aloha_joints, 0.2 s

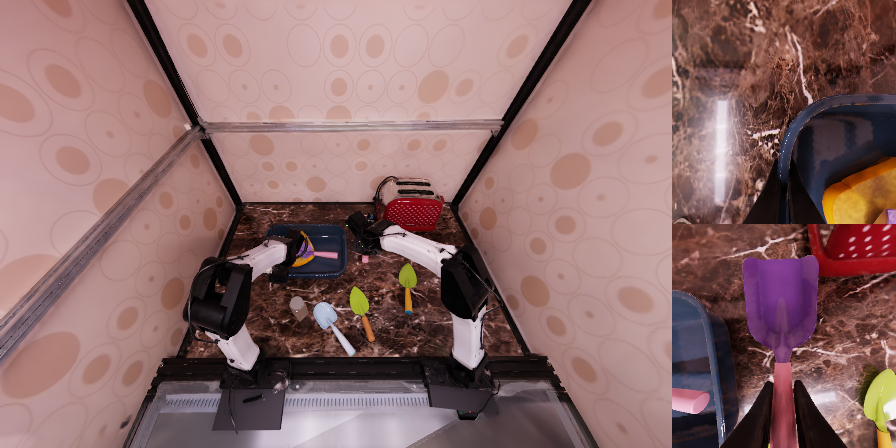R joints 44 118 94 -46 21 45, 408 -61 102, 47 -9 -88, -18 -98 0, 20. L joints -16 102 62 -51 -27 -108, 308 297 56, 11 43 -89, 99 0 12, 4. Camera -54 64 798, 64 -1 -77, -1 -100 0
[-0.273, 1.772, 1.085, -0.892, -0.469, -1.884, 0.04, 0.766, 2.057, 1.641, -0.807, 0.374, 0.784, 0.23]

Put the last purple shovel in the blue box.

[-0.273, 1.772, 1.085, -0.892, -0.469, -1.884, 0.00, 0.777, 2.016, 1.611, -0.628, 0.259, 0.529, 0.00]
